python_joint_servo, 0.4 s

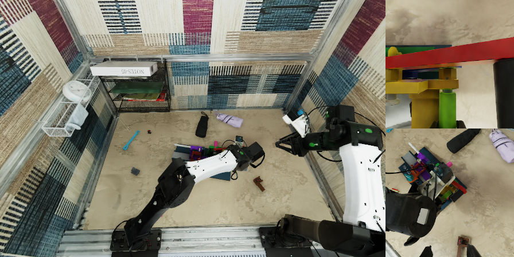R joints -15 72 90 -84 -41 -39, 258 -259 321, 46 55 -70, 60 -77 -21, 32. L joints -63 131 114 -52 -26 -45, 308 -130 96, 52 -9 -85, -20 -98 -2, 14. Camera -109 69 863, 63 0 -78, -2 -100 -1
right.servo_j([-0.270, 1.253, 1.576, -1.471, -0.717, -0.686])
right.gripper.move(0.032)
left.servo_j([-1.103, 2.279, 1.994, -0.908, -0.447, -0.792])
left.gripper.move(0.014)

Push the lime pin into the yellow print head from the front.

left.servo_j([-1.097, 2.281, 1.993, -0.884, -0.468, -0.791])
left.gripper.move(0.008)
